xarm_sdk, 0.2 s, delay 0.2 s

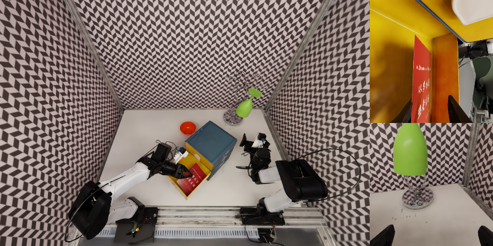R 375 -323 155, 98 -18 -6, -19 -98 -3, 93. L 162 51 138, -10 -85 -52, -42 -44 80, 36. Camera -113 55 889, 63 2 -78, 1 -100 -2
right.set_servo_cartesian([374.5, -322.9, 154.6, -156.1, -86.3, -34.6])
right.set_gripper_position(850)
left.set_servo_cartesian([162.2, 50.7, 138.0, 123.0, -18.5, -18.0])
left.set_gripper_position(325)

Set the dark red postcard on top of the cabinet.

right.set_servo_cartesian([374.6, -322.9, 154.7, -155.8, -86.3, -34.9])
left.set_servo_cartesian([177.1, 51.3, 141.7, 122.8, -22.6, -16.2])
left.set_gripper_position(234)
